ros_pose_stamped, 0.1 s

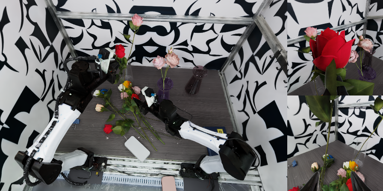R 293 46 271, 64 77 -6, 77 -64 1, 49. L 359 137 434, 82 -56 -7, -57 -82 -10, 3. Camera -121 -2 928, 54 3 -84, 6 -100 1
right_pose: {position: {x: 0.2929, y: 0.0457, z: 0.2712}, orientation: {x: -0.658, y: -0.315, z: -0.622, w: 0.287}}
right_gripper: {position: 0.0489}
left_pose: {position: {x: 0.3586, y: 0.1369, z: 0.4341}, orientation: {x: 0.688, y: -0.251, z: 0.660, w: 0.167}}
left_gripper: {position: 0.0031}

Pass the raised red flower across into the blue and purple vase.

right_pose: {position: {x: 0.2963, y: 0.0545, z: 0.2999}, orientation: {x: -0.622, y: -0.314, z: -0.650, w: 0.303}}
right_gripper: {position: 0.0493}
left_pose: {position: {x: 0.3429, y: 0.1289, z: 0.4660}, orientation: {x: 0.617, y: -0.274, z: 0.718, w: 0.169}}
left_gripper: {position: 0.0000}
